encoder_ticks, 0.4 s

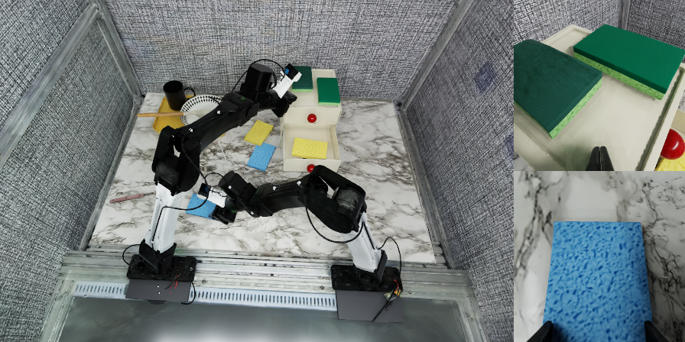R joints 63 121 67 8 -11 -11, 206 171 18, 14 70 -70, 98 -20 0, 62. L joints -31 126 111 -12 20 11, 510 -76 238, 54 -73 -41, -81 -59 -2, 0. Camera -200 6 900, 54 3 -84, 5 -100 0
2767,3425,2815,2140,1921,1925,62,1692,3478,3316,1916,2278,2171,0

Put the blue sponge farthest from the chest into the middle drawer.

2744,3347,2816,2043,1901,1902,21,1691,3481,3309,1899,2280,2167,0
